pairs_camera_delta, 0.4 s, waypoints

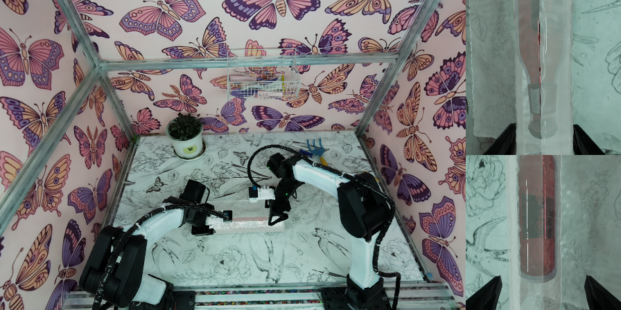R 136 219 885, -36 80 48, -1 -52 86, 82. L -74 256 886, 42 43 79, 1 87 -49, 56. Camera 889, -2 -64 -77

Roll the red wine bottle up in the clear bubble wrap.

R: position x=-9 y=-13 z=-10 rotation rx=+20.7 ry=-1.6 rz=+2.9 grip=+2 | L: position x=-3 y=+12 z=-1 rotation rx=-16.0 ry=+0.1 rz=+0.5 grip=-3
